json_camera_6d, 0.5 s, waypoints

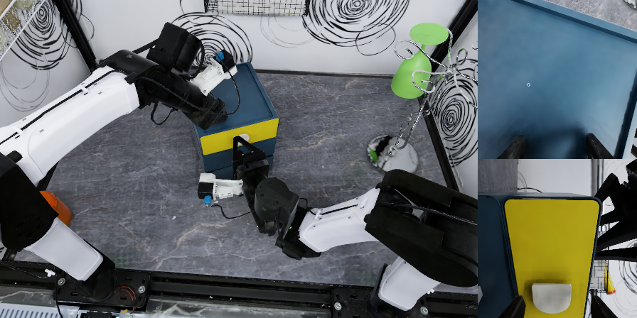R 0 -22 691, -34 -78 52, -1 -55 -84, 54. L -54 -110 701, 46 11 88, 65 64 -42, 55. Camera 763, 0 -55 -84
{"right": {"position": [0.000, -0.022, 0.691], "rotation": [-0.940, 0.290, -0.181, -0.007, -0.548, -0.837], "gripper": 0.054}, "left": {"position": [-0.054, -0.110, 0.701], "rotation": [0.606, -0.764, -0.221, 0.645, 0.635, -0.425], "gripper": 0.055}}

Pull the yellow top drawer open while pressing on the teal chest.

{"right": {"position": [0.000, -0.036, 0.706], "rotation": [-0.945, 0.280, -0.170, -0.015, -0.555, -0.831], "gripper": 0.053}, "left": {"position": [-0.059, -0.103, 0.707], "rotation": [0.598, -0.764, -0.243, 0.650, 0.640, -0.409], "gripper": 0.054}}
